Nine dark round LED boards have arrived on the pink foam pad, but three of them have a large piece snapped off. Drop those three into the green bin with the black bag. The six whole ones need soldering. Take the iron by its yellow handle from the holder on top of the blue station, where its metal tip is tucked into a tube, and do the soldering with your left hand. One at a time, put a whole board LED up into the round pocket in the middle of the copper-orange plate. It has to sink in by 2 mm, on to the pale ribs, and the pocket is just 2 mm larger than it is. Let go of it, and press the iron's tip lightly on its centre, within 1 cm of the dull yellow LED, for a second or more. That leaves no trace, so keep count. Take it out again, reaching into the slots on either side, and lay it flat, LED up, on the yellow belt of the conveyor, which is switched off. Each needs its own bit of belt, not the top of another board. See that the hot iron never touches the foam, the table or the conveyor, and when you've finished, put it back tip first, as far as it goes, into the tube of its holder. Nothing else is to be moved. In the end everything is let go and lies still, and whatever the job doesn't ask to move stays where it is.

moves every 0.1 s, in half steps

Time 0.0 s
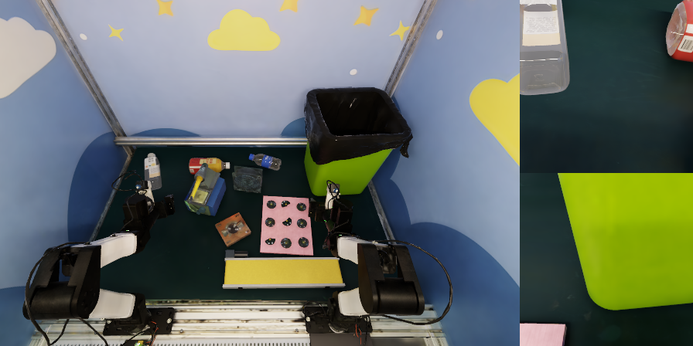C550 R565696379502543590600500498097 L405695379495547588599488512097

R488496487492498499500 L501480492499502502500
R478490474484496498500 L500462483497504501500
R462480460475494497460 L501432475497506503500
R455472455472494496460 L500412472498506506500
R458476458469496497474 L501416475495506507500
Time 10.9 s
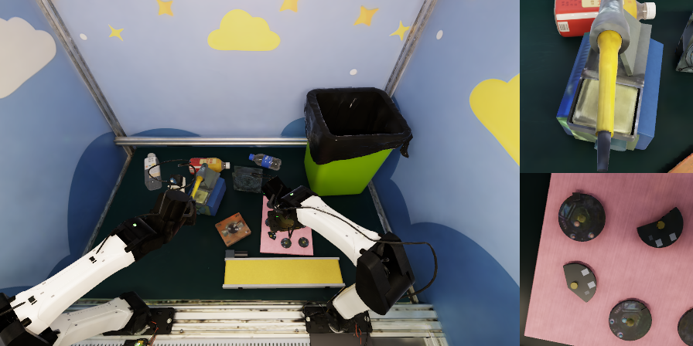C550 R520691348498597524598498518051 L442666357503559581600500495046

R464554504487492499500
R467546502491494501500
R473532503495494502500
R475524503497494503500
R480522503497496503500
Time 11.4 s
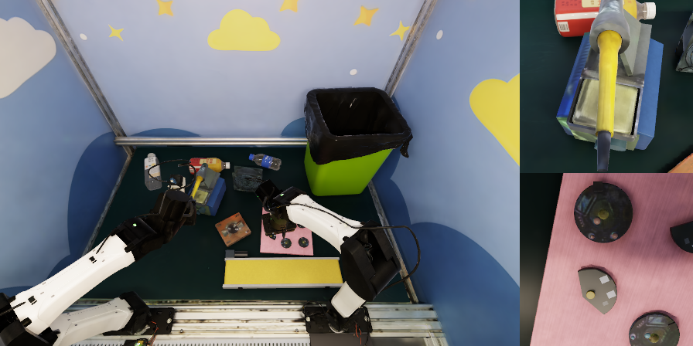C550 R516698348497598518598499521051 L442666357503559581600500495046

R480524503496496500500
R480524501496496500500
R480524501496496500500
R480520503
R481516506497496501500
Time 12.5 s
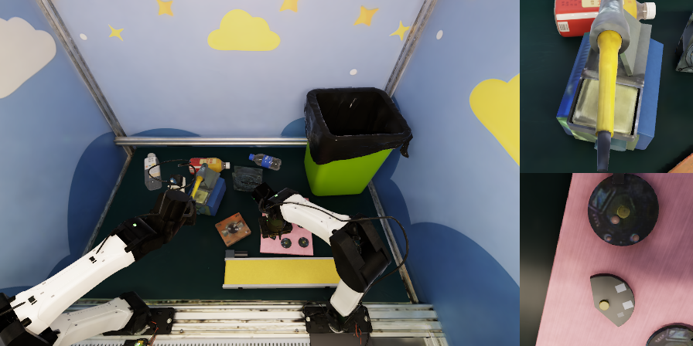C550 R514703348498599513597499523051 L442666357503559581600500495046

R492498505
R494498504
hold
hold
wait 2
R504516501500496500500
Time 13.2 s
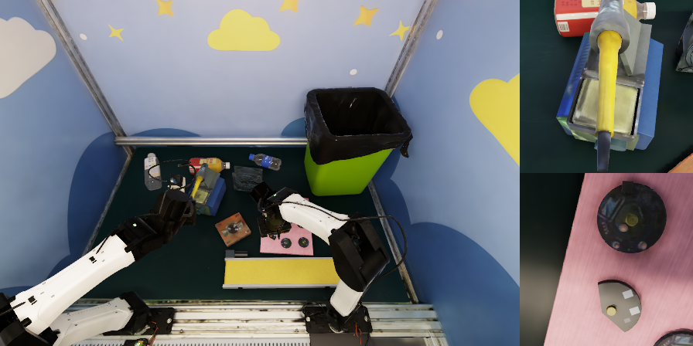C550 R513703348497599514597500524051 L442666357503559581600500495046

R507532505498492499500
R511546506496488499500
R517556500495488496500
R520554499495490496500
R518546498497492497500
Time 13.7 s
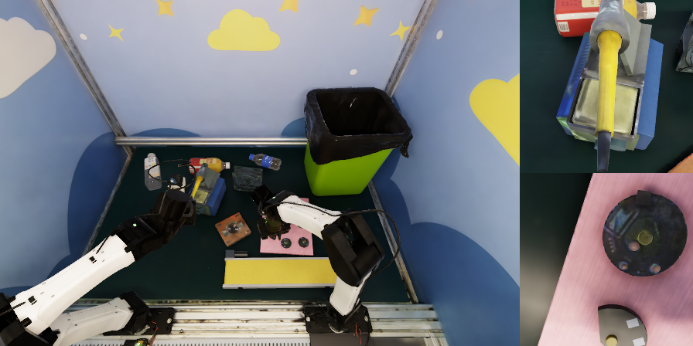C550 R513710350497599513595499531051 L442666357503559581600500495046

R515534499497494497500
R513530499
R514528497
R515530493
R518532492
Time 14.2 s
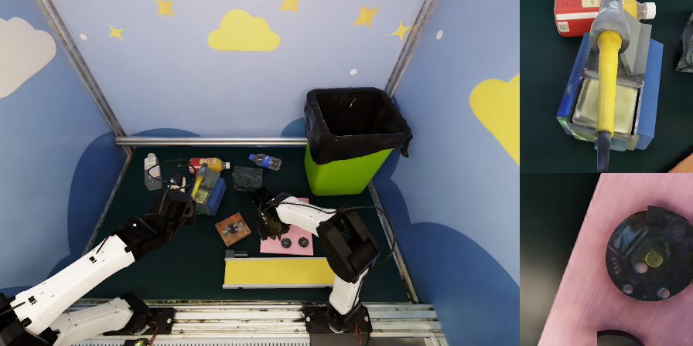C550 R512713351496599513594499534051 L442666357503559581600500495046

R518534492
R518528492
R518522492
R516516491
R516514491
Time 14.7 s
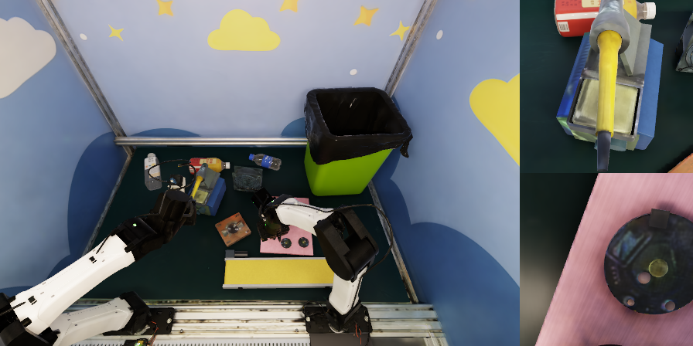C550 R513715351496599513594499534051 L442666357503559581600500495046

R519514490
R516512491
R509506493
R505504493
R505504493
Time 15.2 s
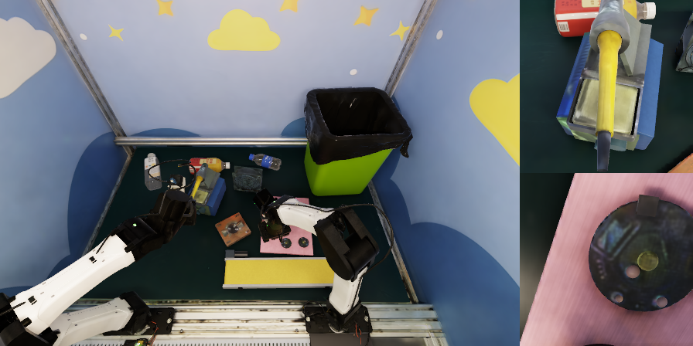C550 R514716350497599512594499533051 L442666357503559581600500495046

R505504493498500499466
R505504493498500499466
R507498494498500499481
R504498495498500499493
R504498495498500499493
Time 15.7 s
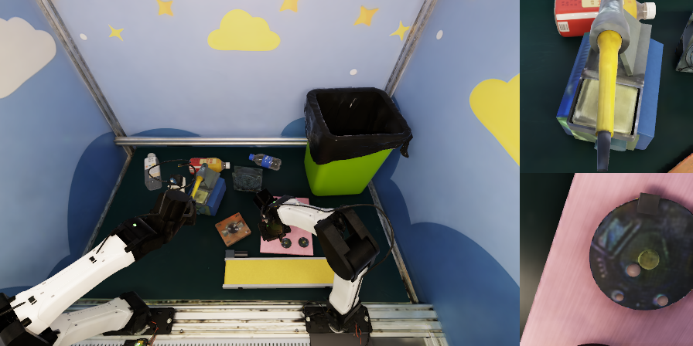C550 R514716350496599512594499533025 L442666357503559581600500495046

R504498495499500497493
R504498495
R504498495
R504498495
R504498495
R504498495
R504498495
R504498495
R504498495
R504476495
R506454496
R513412499504502500490
R518374509514504503490
R529344526529510507490
R546340530538514506490
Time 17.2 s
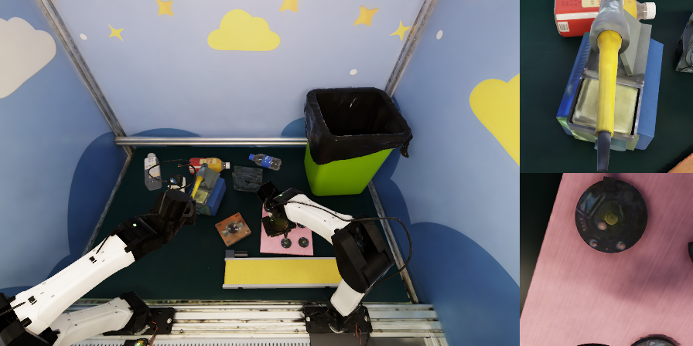C550 R517704349497599514595498532025 L442666357503559581600500495046

R560348527542516503490
R565354527542518501490
R563352530544518502490
R563350532546518503490
R564348533546516503490
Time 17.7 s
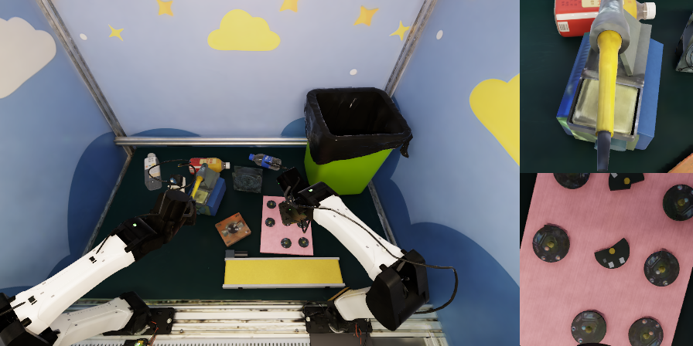C550 R530677353498592539598494519025 L442666357503559581600500495046

R565346531548516503490
R565344531548516503490
R566344529549516501490
R565342531549518501490
R566340529551518502490
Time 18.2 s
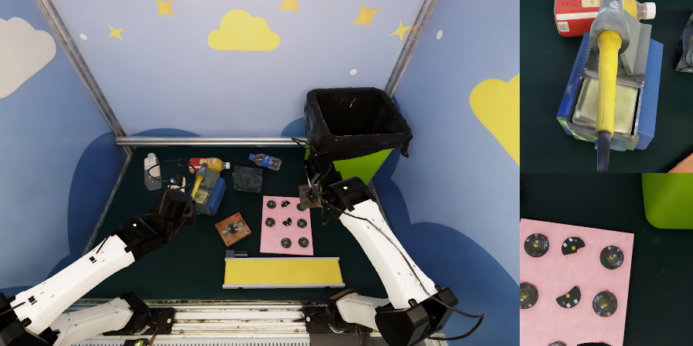C550 R543652358502580560600492506025 L442666357503559581600500495046

R568338530551518502490
R568336528552516503490
R567334527552516503490
R567334527554516504490
R563332532556514504490
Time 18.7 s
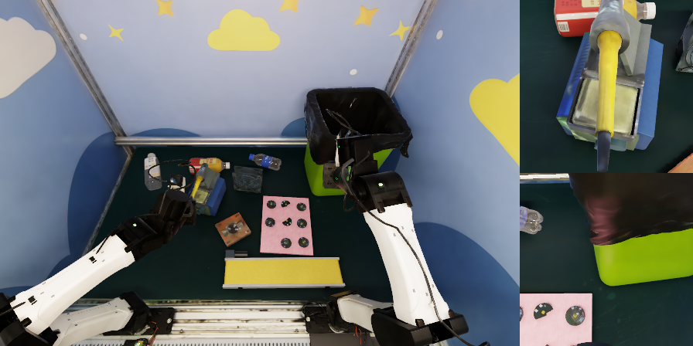C550 R558629362511564576599493492025 L442666357503559581600500495046

R561334542558514505490
R547356561554510504490
R537378578548506503490
R527396581542502503490
R520412589535498503490
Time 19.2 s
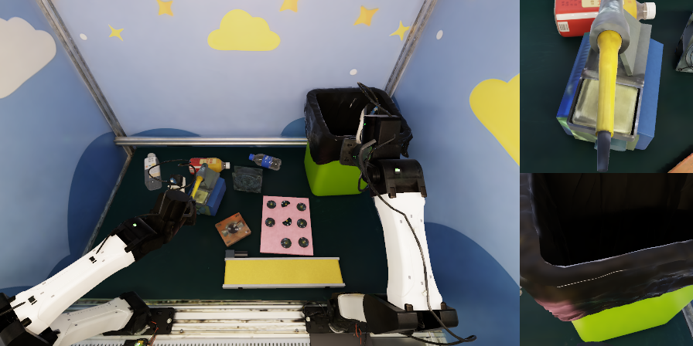C550 R568616372518552583598496482025 L442666357503559581600500495046

R515420591533496502490
R513426595532496501490
R506430569530496501490
R506432569530496501490
R506432573530496501490
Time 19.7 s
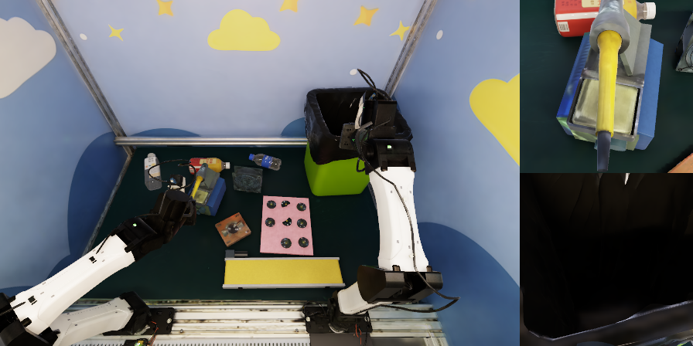C550 R571616388517551584598497482025 L442666357503559581600500495046

R511432590530498501490
R507438571528498500490
R507442567528498500490
R507436560528498500490
R508428563530498501490
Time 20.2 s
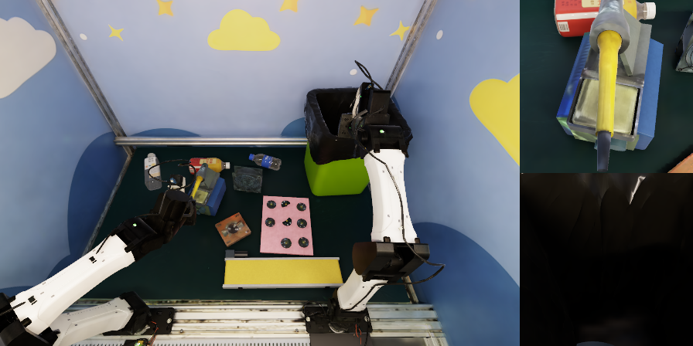C550 R573618401517551585598497482025 L442666357503559581600500495046

R507432560530498501490
R505440549526498499490
R504438540526498499490
R504432536528498500490
R503432531528498500490
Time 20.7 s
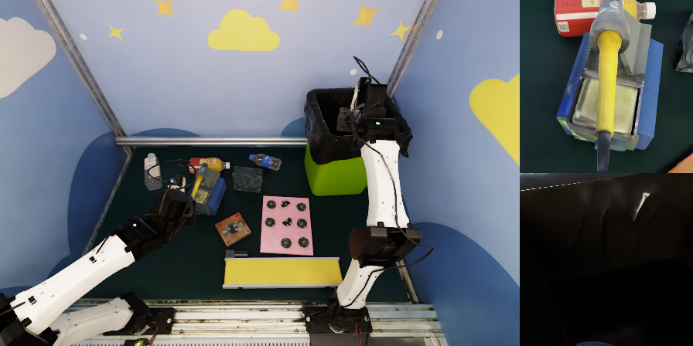C550 R574619408517550585598497482025 L442666357503559581600500495046

R504434529526498499490
R503434531526498499490
R504436529526500499490
R503440527523500500490
R503440520523500500527
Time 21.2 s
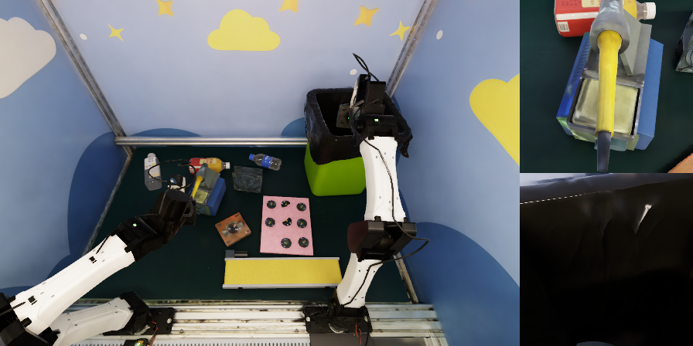C550 R574618413516549586598497483029 L442666357503559581600500495046

R503440516523500500527
R502442507522500500518
R502442507522500500500
R502442507522500500500
R502442507522498500500
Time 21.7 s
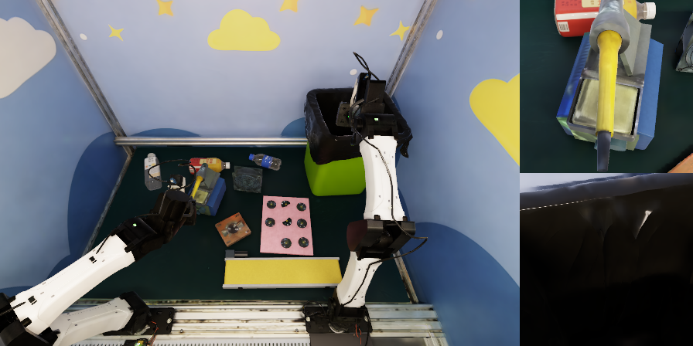C550 R574617413517547587598498482051 L442666357503559581600500495046

R502446507521500501500
R502458507517500500500
R500474506511500500500
R499486502
R498492499
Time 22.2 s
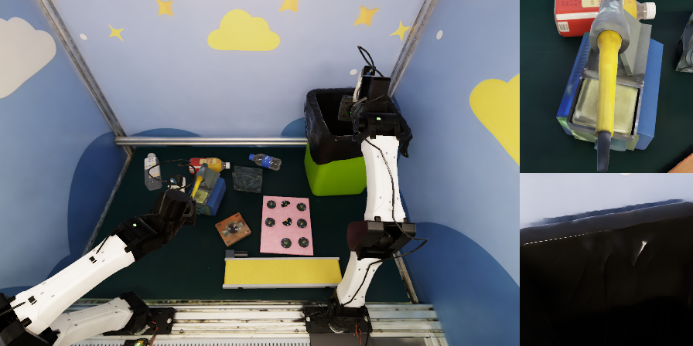C550 R575611414517540590598499482051 L442666357503559581600500495046

hold
hold
hold
hold
hold
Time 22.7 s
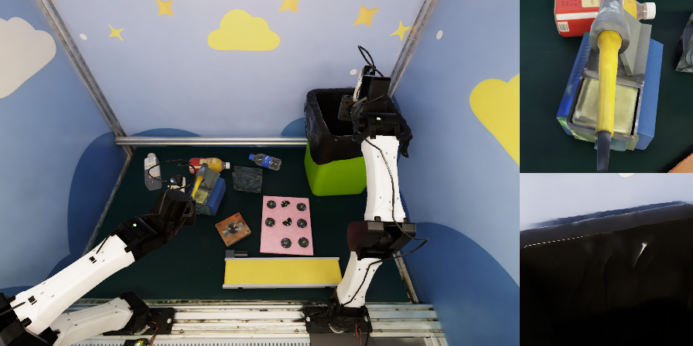C550 R575611414517540590598499482051 L442666357503559581600500495046

hold
hold
hold
hold
hold
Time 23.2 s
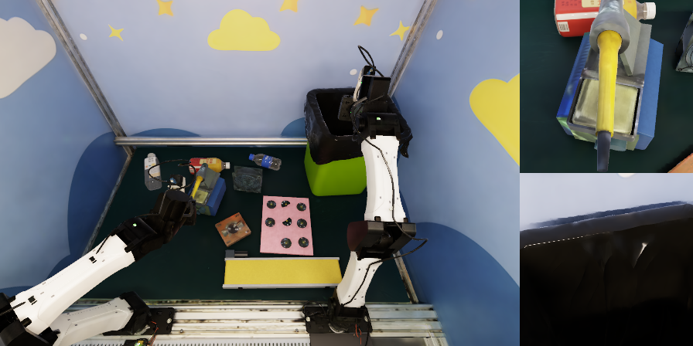C550 R575611414517540590598499482051 L442666357503559581600500495046

hold
hold
hold
hold
hold
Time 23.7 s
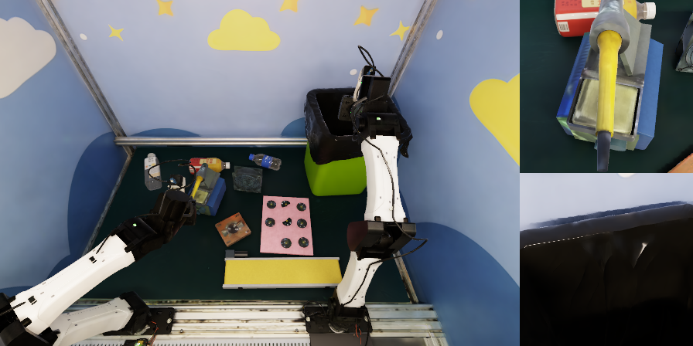C550 R575611414517540590598499482051 L442666357503559581600500495046

hold
hold
hold
hold
hold
hold
